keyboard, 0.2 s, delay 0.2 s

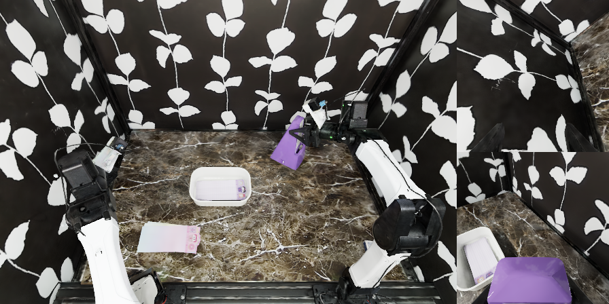R 246 570 584, -77 38 51, 56 1 83, 56. L -379 539 413, -45 34 83, 58 81 -2, 60. Camera 878, 1 77 64, 100 -2 0

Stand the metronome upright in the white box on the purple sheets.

R> a19 r3 s6 q3 x40
